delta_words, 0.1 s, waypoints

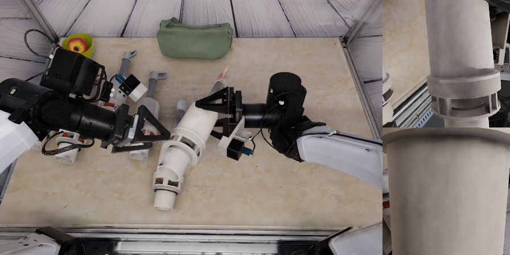R 21 496 292, -99 12 7, -9 -96 26, 70. L -84 452 211, 83 56 -5, 55 -82 -16, 85. Camera 695, -1 88 47, 100 1 0

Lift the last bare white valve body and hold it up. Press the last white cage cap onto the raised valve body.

R right 2 down 3 near 1 cw 3 tipright 1 close 16 L left 19 up 8 near 32 tipnear 7 cw 6 tipright 2 open 1
